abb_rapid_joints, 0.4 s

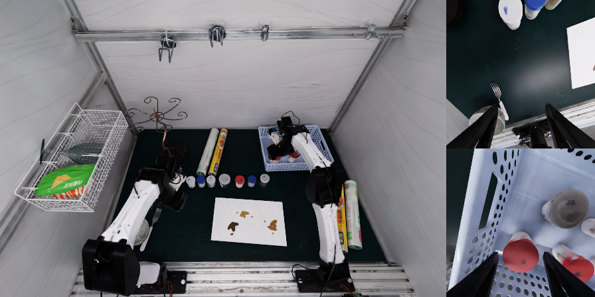R joints 9 142 134 -67 -3 -11, 534 -206 65, 25 10 -96, 35 -94 0, 68. L joints -8 80 66 -68 2 16, 258 263 131, 12 -5 -99, -42 -91 0, 75. Camera -83 62 905, 62 0 -78, -1 -100 -1
T_ROB_R: MoveAbsJ [9.2,141.9,133.7,-66.5,-3.1,-10.9], vmax, fine, tool0;
T_ROB_R: g_MoveTo 68.1;
T_ROB_L: MoveAbsJ [-8.3,80.0,66.5,-68.4,2.1,16.4], vmax, fine, tool0;
T_ROB_L: g_MoveTo 74.8;

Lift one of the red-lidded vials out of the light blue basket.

T_ROB_R: MoveAbsJ [9.4,141.4,131.1,-64.4,-2.7,-10.6], vmax, fine, tool0;
T_ROB_R: g_MoveTo 69.5;
T_ROB_L: g_MoveTo 75.0;
